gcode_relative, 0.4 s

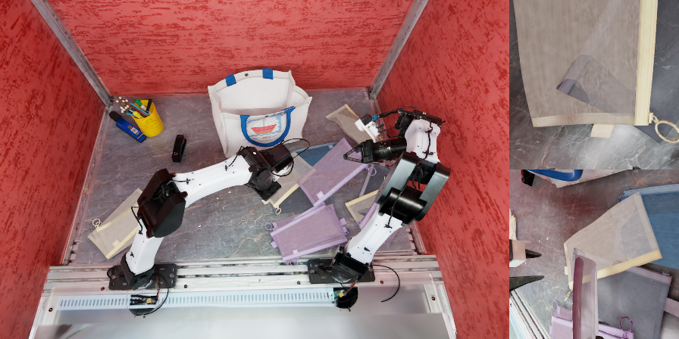R 320 -343 179, 19 76 -62, 32 -64 -69, 2. L 257 -83 85, 14 -14 -98, -77 -64 -2, 45. Camera -115 -40 934, 47 -1 -88, -3 -100 -1

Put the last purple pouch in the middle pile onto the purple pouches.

T1 G91 G1 X-83.4 Y24.4 Z-39.5 A11.8 B5.7 C-5.1 S0.0
T2 G91 G1 X4.7 Y-1.8 Z-4.1 A0.5 B-0.7 C-0.2 S45.8
